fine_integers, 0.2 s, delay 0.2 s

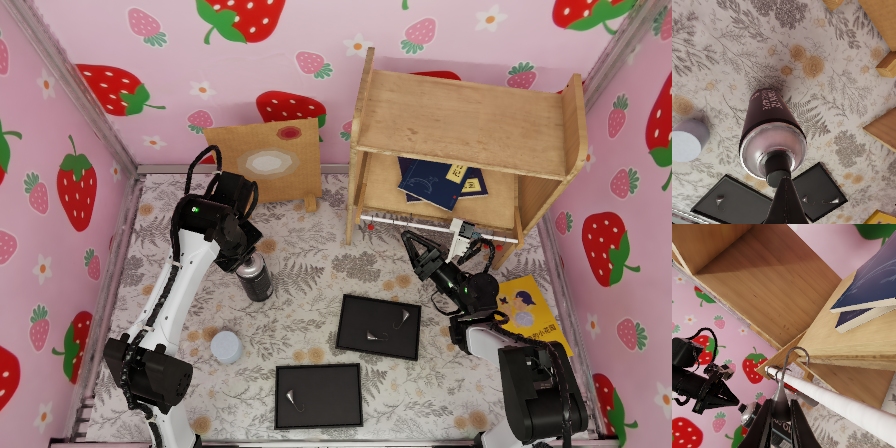R 421 -156 237, 73 67 13, 51 -41 -76, 16. L 395 191 218, 19 -5 -98, 71 -68 18, 0. Camera 0 0 1085, 47 0 -88, -1 -100 0
42098,-15571,23731,-15581,1064,-12386,1563,39466,19148,21806,27584,11929,2342,0

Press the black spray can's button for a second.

42128,-15598,23628,-15496,956,-12459,0,39461,19134,21805,27591,11914,2342,0
